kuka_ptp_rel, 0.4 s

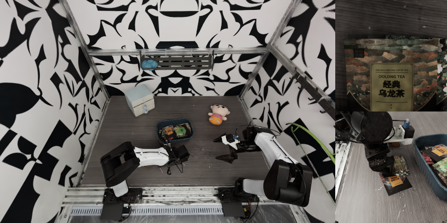R joints -13 75 48 -81 -66 -110, 183 -189 185, 7 91 -40, 100 -8 0, 87. L joints -62 98 52 -34 -18 -69, 190 60 18, 35 2 -94, 15 -99 3, 86. Camera -124 71 883, 63 -1 -78, -1 -100 0

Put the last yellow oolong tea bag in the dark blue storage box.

R: GRIP(87.8)
L: PTP_REL {A1 -0.18, A2 0.02, A3 -0.25, A4 0.47, A5 -0.23, A6 0.17}
L: GRIP(82.1)
